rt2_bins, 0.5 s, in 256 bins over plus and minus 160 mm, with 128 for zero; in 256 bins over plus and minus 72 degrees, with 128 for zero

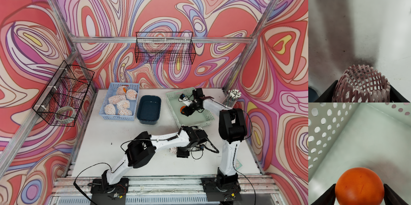R 480 -173 48, 36 36 -86, 71 -70 1, 68. L 185 -94 53, 20 8 -98, -98 7 -19, 69. Camera -130 63 885, 63 0 -77, -1 -100 0

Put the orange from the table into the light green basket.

0 128 127 128 128 128 128 79 128 129 128 128 128 128 90
